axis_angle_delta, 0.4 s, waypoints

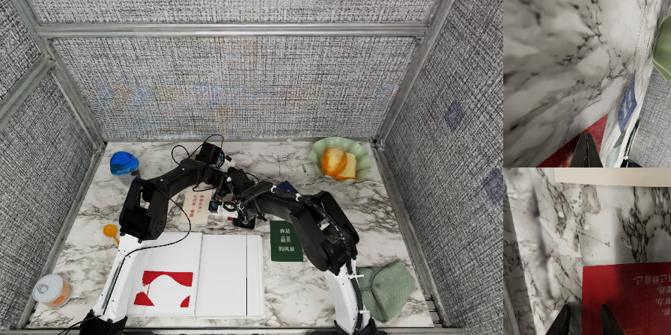R 369 -12 17, 23 25 -94, 97 -13 20, 30. L 502 -23 12, 7 -79 -61, 5 -61 79, 0. Camera -124 -53 888, 64 0 -77, 0 -100 0

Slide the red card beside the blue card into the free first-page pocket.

right position: -0.5 0.0 0.0; gripper: 3.0
